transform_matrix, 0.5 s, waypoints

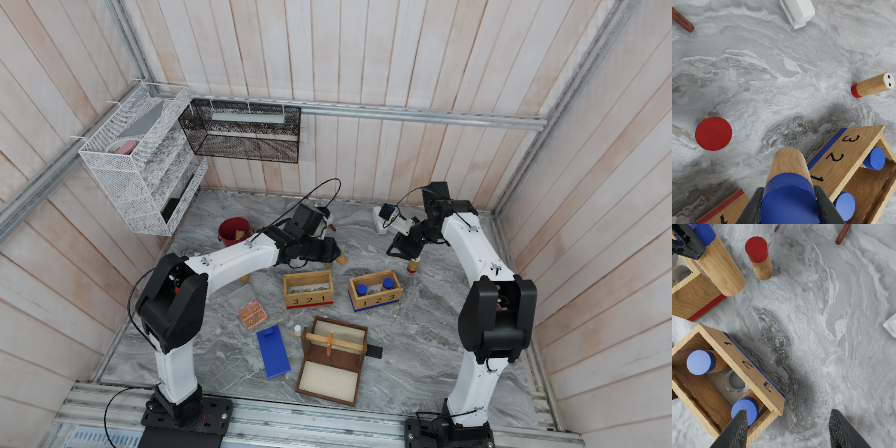R 420 -167 172, 21 50 -84, 90 -43 -4, 49. L 405 -1 139, 42 -52 -74, -28 -86 43, 30. Camera -106 -41 880, 64 4 -77, 9 -100 2
right matrix: 0.385 0.900 0.206 0.420 0.748 -0.435 0.501 -0.167 0.541 -0.039 -0.840 0.172; gripper: 0.049
left matrix: 0.862 -0.277 0.424 0.405 -0.022 -0.857 -0.515 -0.001 0.506 0.435 -0.745 0.139; gripper: 0.030

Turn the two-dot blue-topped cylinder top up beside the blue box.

right matrix: 0.845 0.520 0.122 0.460 0.516 -0.854 0.065 -0.254 0.138 0.008 -0.990 0.110; gripper: 0.050
left matrix: 0.718 -0.629 0.297 0.435 -0.584 -0.777 -0.233 -0.047 0.377 -0.006 -0.926 0.083; gripper: 0.018
